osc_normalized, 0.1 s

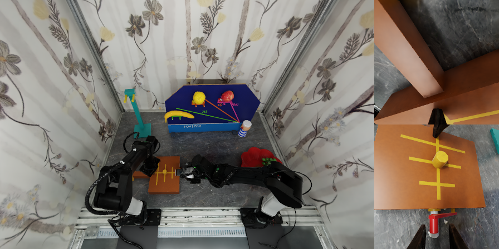R 198 82 88, 27 65 -71, 94 -2 34, 27. L 214 263 64, -10 -5 -99, 86 -50 -6, 0. Camera -119 86 912, 63 -2 -78, -1 -100 1

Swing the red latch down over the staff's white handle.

[0.008, 0.015, -0.011, 0.002, 0.003, 0.000, 0.43, 0.000, 0.000, 0.000, 0.000, 0.000, 0.000, 0.99]
